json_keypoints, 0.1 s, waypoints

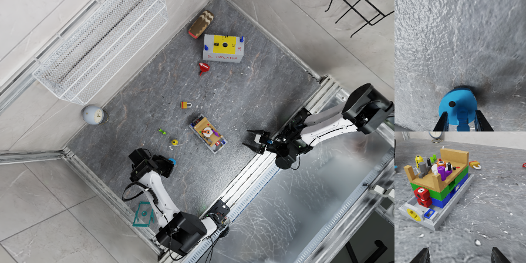R 145 -90 72, 87 37 -32, 39 -92 0, 60. L 331 245 36, -15 -24 -96, 93 29 -22, 27. Camera 289 91 928, 5 -5 -100, -73 -68 0
{"right": {"points": [40.2, -133.9, 110.4, 129.5, -53.1, 71.8, 160.5, -126.9, 72.0]}, "left": {"points": [349.4, 273.8, 151.0, 352.5, 251.5, 30.8, 309.2, 237.9, 41.2]}}

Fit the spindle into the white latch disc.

{"right": {"points": [40.4, -133.3, 110.4, 130.4, -53.5, 71.5, 160.8, -127.0, 72.4]}, "left": {"points": [349.1, 274.1, 150.9, 341.9, 248.4, 33.3, 319.2, 241.2, 38.8]}}
